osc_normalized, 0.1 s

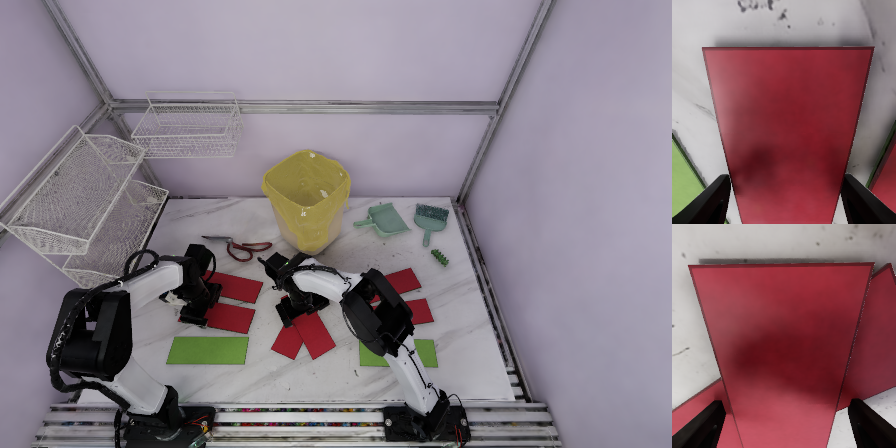R 269 1 16, -2 -2 -100, 51 -86 1, 88. L 274 280 19, -1 1 -100, 98 -18 -1, 73. Camera -109 -81 905, 63 -1 -78, 0 -100 1

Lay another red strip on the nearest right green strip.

[0.000, 0.000, -0.003, 0.000, 0.000, 0.000, -0.91, 0.000, 0.000, 0.000, 0.000, 0.000, 0.000, -0.45]
